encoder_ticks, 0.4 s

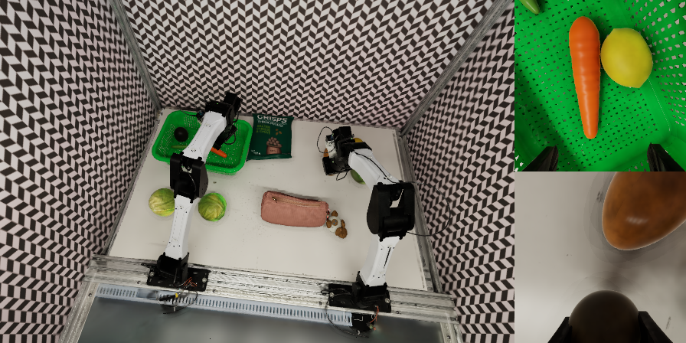R joints 12 117 91 -45 2 -5, 456 -215 62, 31 2 -95, 27 -96 7, 42. L joints -13 138 136 -75 -16 -71, 514 240 107, 25 23 -94, 85 -51 11, 68. Camera -129 42 978, 51 3 -86, 10 -99 2
2182,3380,3085,1537,2068,1991,42,1906,3614,3593,1192,1866,1239,68

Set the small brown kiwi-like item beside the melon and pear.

2173,3411,3084,1511,2100,1989,0,1904,3633,3610,1156,1827,1230,67
